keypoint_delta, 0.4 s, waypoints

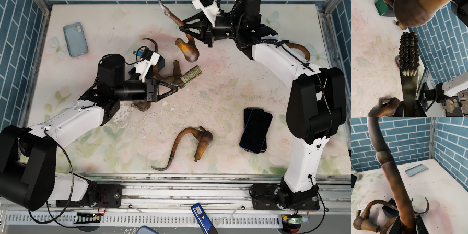R 18 616 503, -96 20 19, 21 8 97, 17. L -17 674 325, 95 28 16, 32 -86 -39, 14. Camera 843, -1 94 34, 100 1 0

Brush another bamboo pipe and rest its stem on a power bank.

R500500500504502518497499484 L500489511494511508504487498
